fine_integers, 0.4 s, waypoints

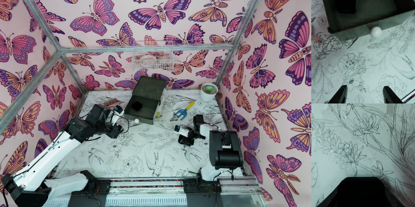R 272 -232 15, 16 48 -86, 94 -33 -1, 57. L 242 143 242, 46 -32 -83, -57 -82 0, 50. Camera -126 -66 895, 63 1 -78, -1 -100 -2
27173,-23164,1493,-22565,-15874,-6054,5739,24208,14335,24161,27200,-8445,8375,4970

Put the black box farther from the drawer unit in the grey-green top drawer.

25919,-23230,3689,-22569,-15592,-5315,5178,24187,14326,24162,27200,-8445,8374,4966
